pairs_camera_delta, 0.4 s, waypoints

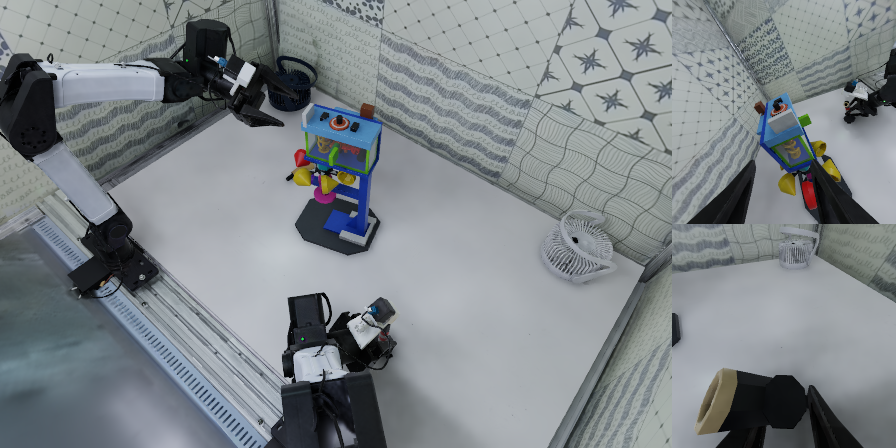R 90 211 856, 76 -2 64, 47 70 -54, 35. L -96 -218 861, 89 42 -17, -44 89 -12, 55. Camera 856, 0 -62 -79

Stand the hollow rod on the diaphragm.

R: position x=-2 y=-1 z=+2 rotation rx=+0.4 ry=-0.6 rz=+0.1 grip=+1 | L: position x=+0 y=+0 z=+0 rotation rx=+0.1 ry=+0.0 rz=+0.0 grip=-1
